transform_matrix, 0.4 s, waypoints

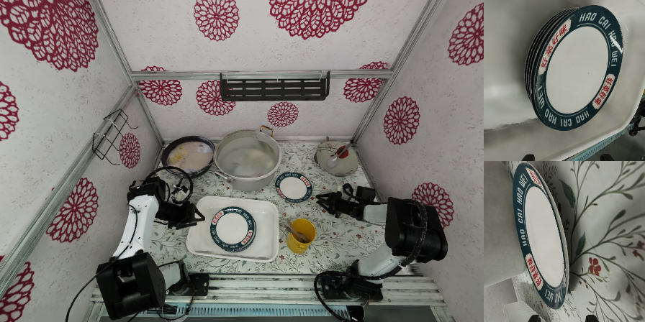R 334 -262 46, 57 67 -48, -32 -35 -88, 26. L 182 247 158, 10 -63 -77, 12 -76 64, 39. Camera -122 61 857, 64 3 -76, 2 -100 -2
right matrix: 0.760 -0.319 0.566 0.334 -0.649 -0.354 0.673 -0.262 -0.014 -0.879 -0.476 0.046; gripper: 0.026
left matrix: 0.988 0.120 0.101 0.182 0.157 -0.761 -0.629 0.247 0.002 0.637 -0.771 0.158; gripper: 0.039

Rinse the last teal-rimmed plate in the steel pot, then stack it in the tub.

right matrix: 0.749 -0.310 0.586 0.346 -0.663 -0.352 0.661 -0.257 0.001 -0.883 -0.469 0.037
left matrix: 0.988 0.124 0.096 0.181 0.157 -0.760 -0.630 0.246 -0.005 0.638 -0.770 0.157
